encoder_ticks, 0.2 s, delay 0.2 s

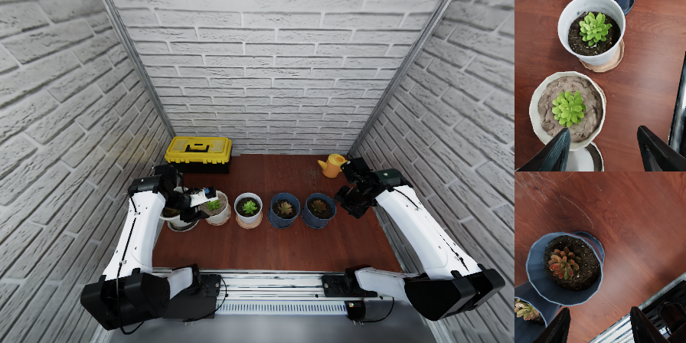R joints 11 76 80 -84 8 56, 241 -280 224, 18 -10 -98, -71 -70 -6, 59. L joints 12 73 73 -82 31 86, 232 264 222, 21 -49 -85, -96 -25 -9, 59. Camera -52 65 802, 63 -1 -78, 0 -100 1
2174,2915,2957,1092,2136,2684,59,2188,2880,2873,1114,2403,3032,59

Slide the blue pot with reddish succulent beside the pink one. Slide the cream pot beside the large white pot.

done
